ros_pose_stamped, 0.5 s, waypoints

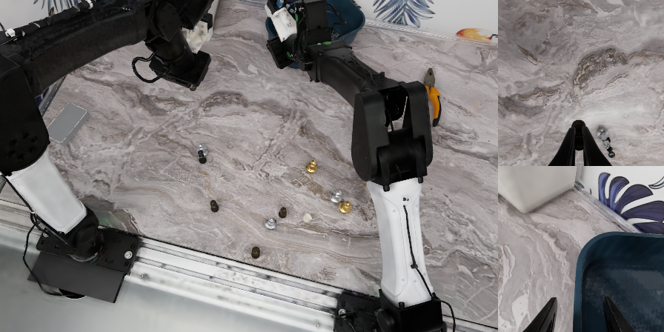R 577 41 59, 60 53 -60, 72 -69 12, 45. L 359 185 130, 22 -3 -98, -16 -99 0, 10. Camera -49 -50 722, 39 11 -92, 25 -97 -1
right_pose: {position: {x: 0.5766, y: 0.0415, z: 0.0586}, orientation: {x: -0.811, y: -0.376, z: -0.430, w: 0.127}}
right_gripper: {position: 0.0447}
left_pose: {position: {x: 0.3590, y: 0.1848, z: 0.1300}, orientation: {x: 0.991, y: -0.081, z: 0.111, w: 0.007}}
left_gripper: {position: 0.0097}

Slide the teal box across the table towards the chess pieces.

right_pose: {position: {x: 0.5751, y: 0.0425, z: 0.0592}, orientation: {x: -0.812, y: -0.372, z: -0.432, w: 0.126}}
right_gripper: {position: 0.0002}
left_pose: {position: {x: 0.3585, y: 0.1989, z: 0.1340}, orientation: {x: 0.991, y: -0.081, z: 0.110, w: 0.007}}
left_gripper: {position: 0.0000}
